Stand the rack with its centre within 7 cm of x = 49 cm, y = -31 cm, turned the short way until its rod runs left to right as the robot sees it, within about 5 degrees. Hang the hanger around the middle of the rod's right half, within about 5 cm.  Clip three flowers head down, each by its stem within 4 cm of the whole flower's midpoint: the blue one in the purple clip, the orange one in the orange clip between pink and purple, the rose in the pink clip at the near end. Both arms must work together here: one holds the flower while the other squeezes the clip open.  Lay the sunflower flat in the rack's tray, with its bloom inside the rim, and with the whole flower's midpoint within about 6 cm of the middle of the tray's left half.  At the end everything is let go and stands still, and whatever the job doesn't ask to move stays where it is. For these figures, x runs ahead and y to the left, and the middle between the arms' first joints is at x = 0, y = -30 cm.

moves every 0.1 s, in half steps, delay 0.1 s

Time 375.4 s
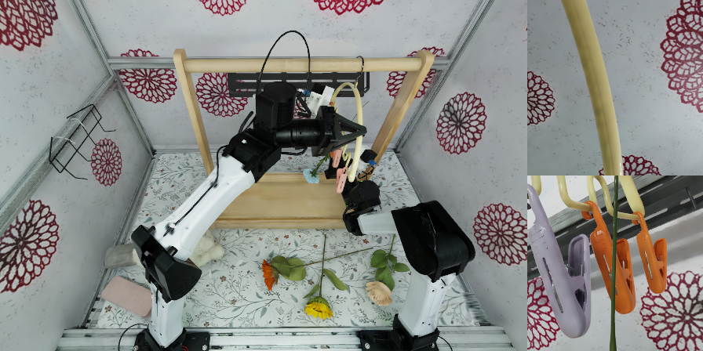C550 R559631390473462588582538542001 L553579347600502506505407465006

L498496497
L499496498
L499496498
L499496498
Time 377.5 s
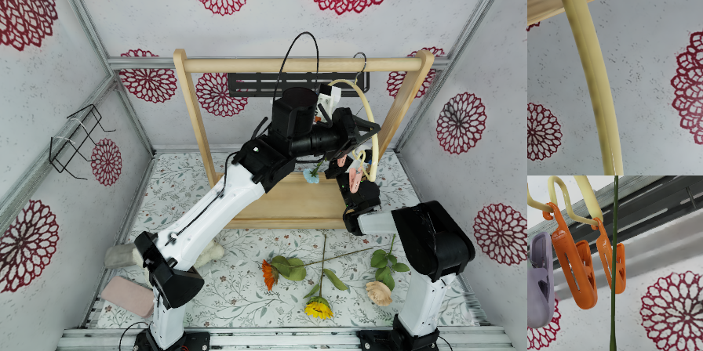C550 R559631390473462588582538542001 L559577347595504531515407466006

L525520523502474499494
L521522520502482499494
L519520517502488499494
L515518514500492500494
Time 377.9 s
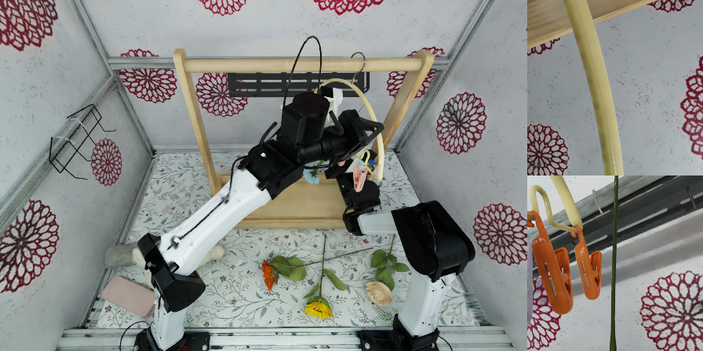C550 R559631390473462588582538542001 L560577347592503538517407466006

L513518514
L513518514
L513518514
L512518512
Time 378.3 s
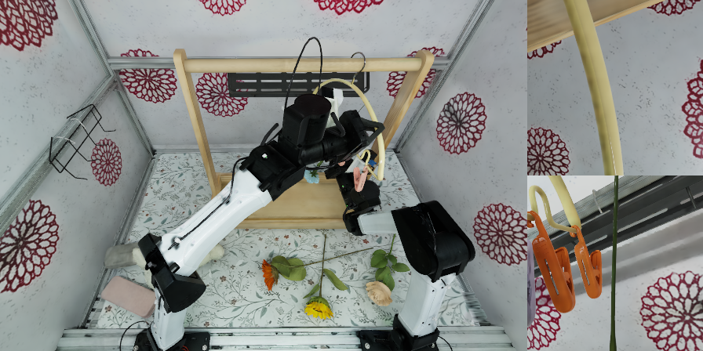C550 R559631390473462588582538542001 L561577347592503540518408466006

L512516512
L509516511
L508514509
L508514509
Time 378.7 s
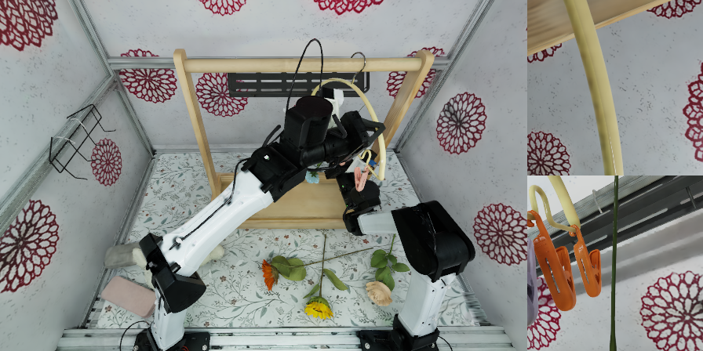C550 R559631390473462588582538542001 L561577348591503541518408466006

L507514508
L507514508
L506512506
L503512505
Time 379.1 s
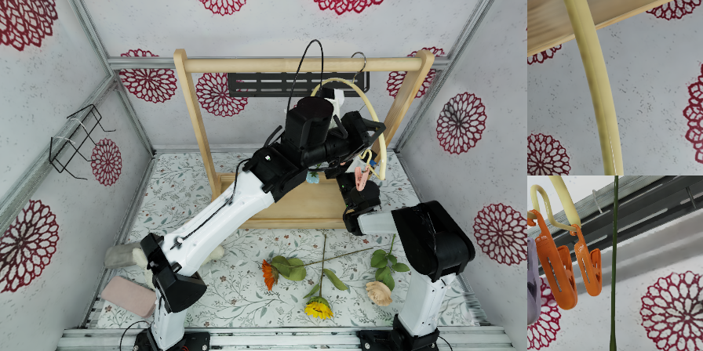C550 R559631390473462588582538542001 L562578348591502541518408465006

L502512503
L501512502
L503510501
L503510501
L502510499
L503510498
L503510498
L502510499
L502510499
L502510499
L503510498497502502536
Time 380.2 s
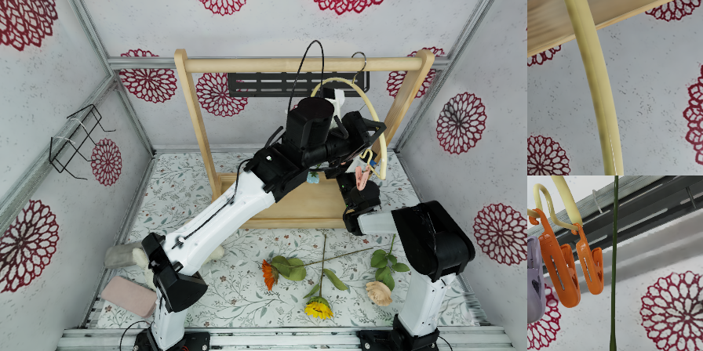C550 R559631390473462588582538542001 L562578348591502541517408465006

L502510499497502502536
L502506499499500503525
L494490494
L489472490507500496500
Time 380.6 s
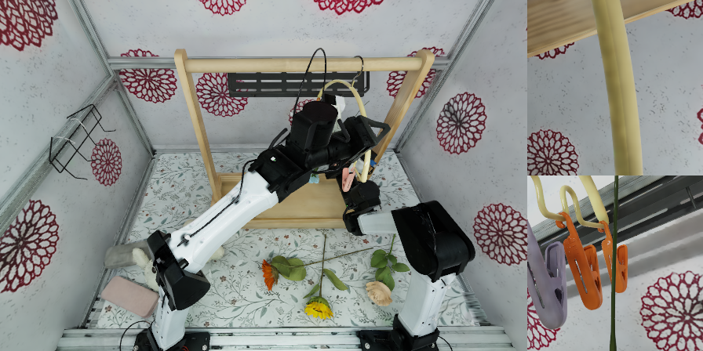C550 R559631390473462588582538542001 L564583350591506541520407470041

L488470491507500496500
L488470491507500496500
L489470490507500496500
L470468485509502495500
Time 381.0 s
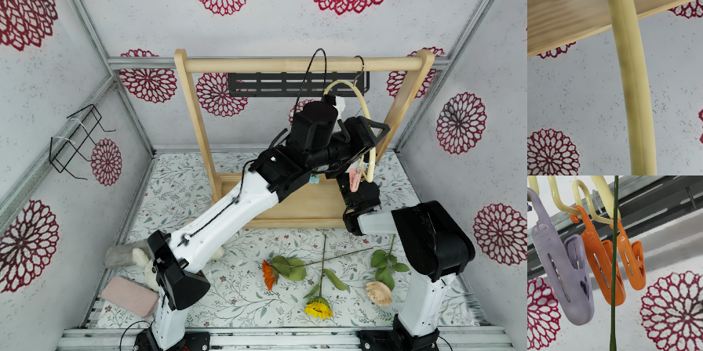C550 R559631390473462588582538542001 L564583350591506541520407470041

L451466480508502493500
L434470474506502494500
L423468476508502493500
L419472476509504492500
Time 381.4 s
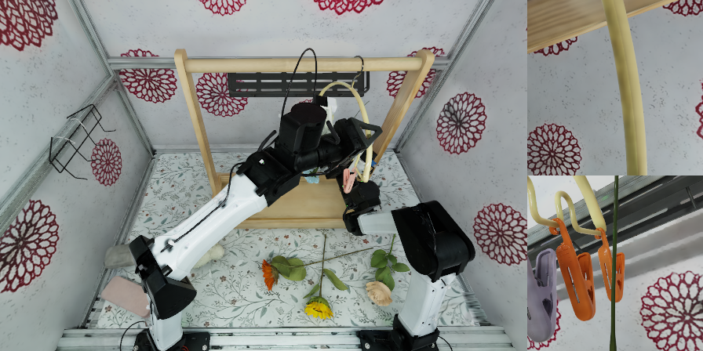C550 R559631390473462588582538542001 L555581346591506542520407469041

L418480474510506494500
L432498498524508502500
L447512524540510509500
L475536556554510517500
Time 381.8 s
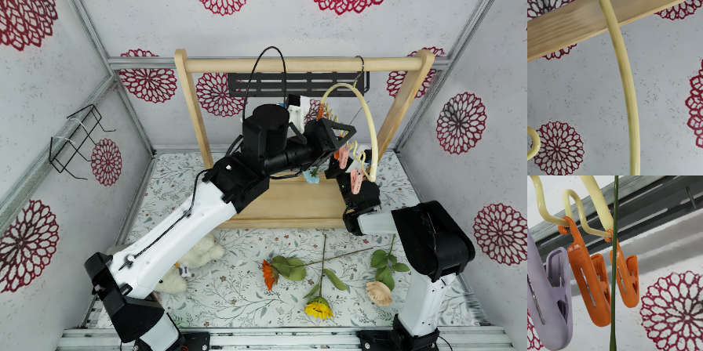C550 R559631390473462588582538542001 L541580346591503541520410461041

L495560575563512524500
L509572583566512526500
L514588591567512528500
L510596592568512529500
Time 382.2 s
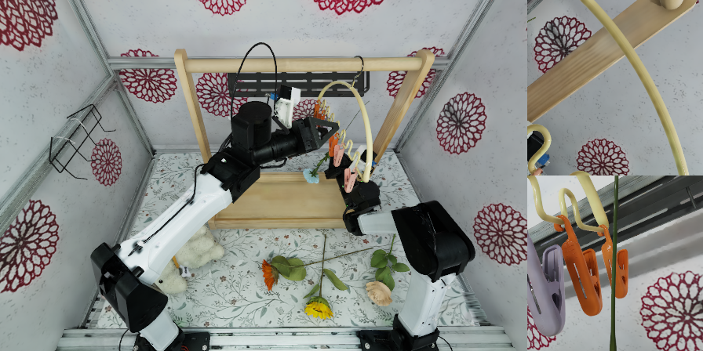C550 R559631390473462588582538542001 L539586357592502540528425440041

L503590589570512528500
L496586584572512525500
L492584581573514522500
L488586579573514522500
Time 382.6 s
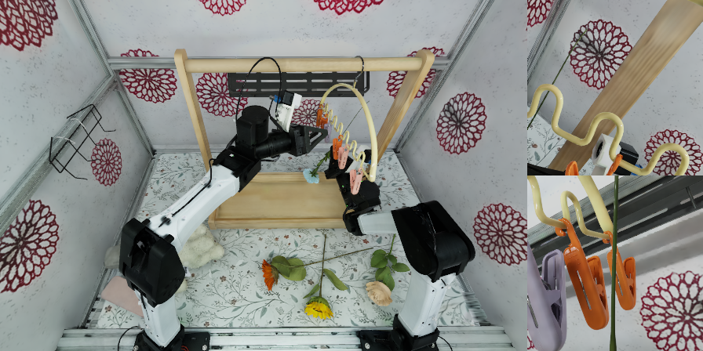C550 R559631390473462588582538542001 L538600371593503538534451420041

L487590577571512523500
L487584568563510521500
L487572561557510518500
L491552545544508511500
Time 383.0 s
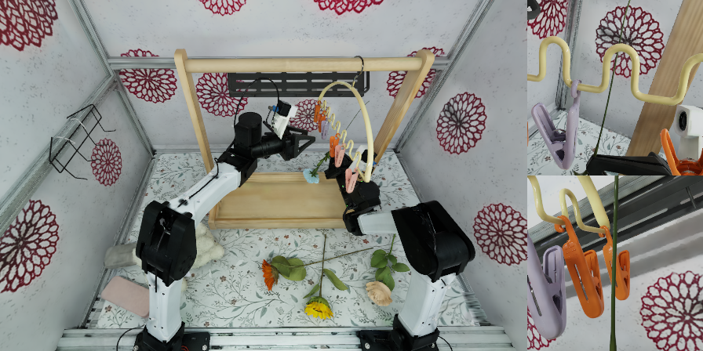C550 R559631390473462588582538542001 L534616385594504535535484408041

L492536535532506507500
L498520520521506504500
L502510511514504501500
L502508508509504499500
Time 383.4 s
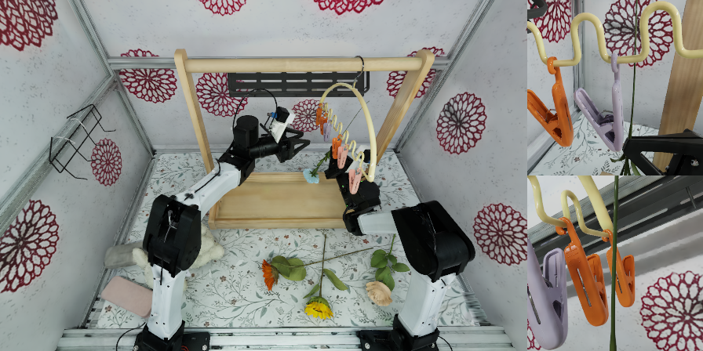C550 R559631390473462588582538542001 L533619388594503534534496406041

L502510508
L502516508
L502516511
L501516509
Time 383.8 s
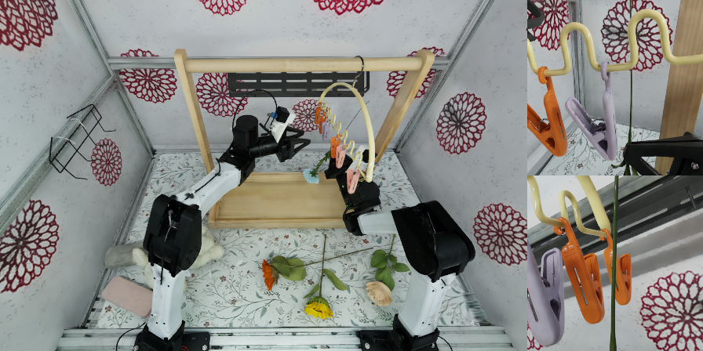C550 R559631390473462588582538542001 L533619388594502533533499406041

L500512507
L499504503
hold
hold
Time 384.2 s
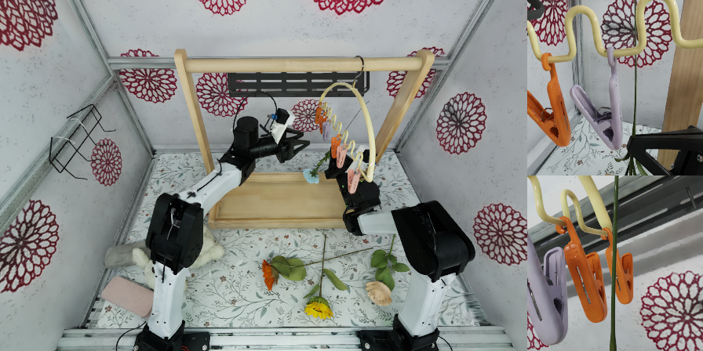C550 R559631390473462588582538542001 L533621389595502532532499405041

hold
hold
hold
L515506505489504493500
L529514511478508485500
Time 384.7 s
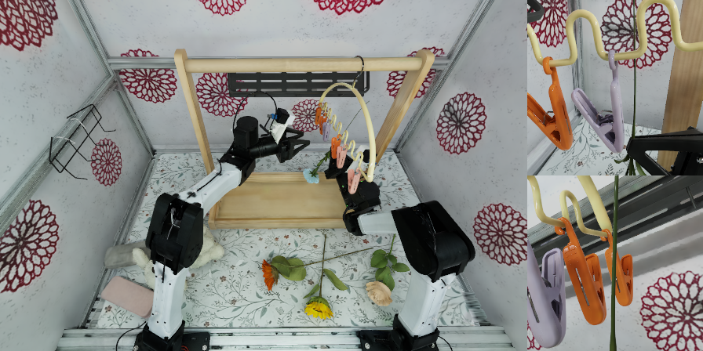C550 R559631390473462588582538542001 L533620389595501532532499405041

L545522513466512478500
L554528513459516473500
L558520508459516473500
L558508501464516475500
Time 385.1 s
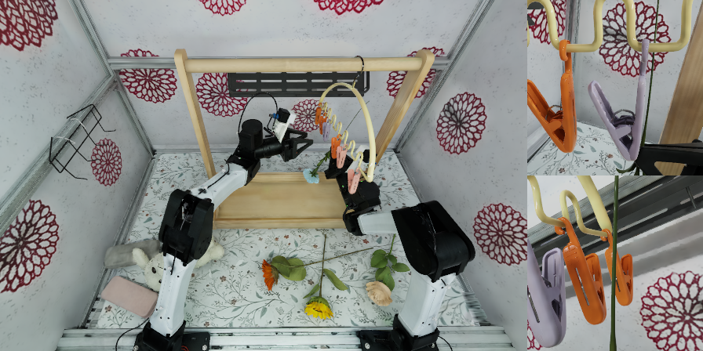C550 R559631390473462588582538542001 L539626394596496528527480406041

L555492498475512482500
L553482499486508488500
L552482502490504492500
L553492504491502496500
